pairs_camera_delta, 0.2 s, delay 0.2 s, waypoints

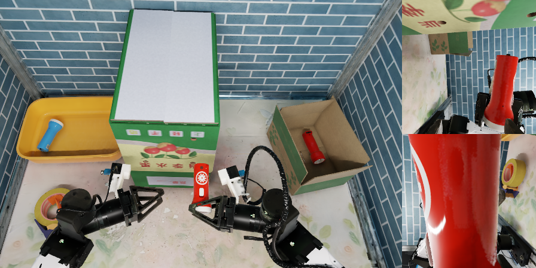R -12 176 696, -98 -10 15, 10 41 91, 47. L -105 153 738, 91 -25 33, 17 -49 -85, 55. Camera 963, 4 -52 -85

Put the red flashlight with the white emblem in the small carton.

R: position x=+108 y=+3 z=+62 rotation rx=+4.7 ry=+24.7 rz=-10.0 grip=-21 | L: position x=-110 y=-67 z=+24 rotation rx=+24.2 ry=-9.6 rz=+3.4 grip=-24
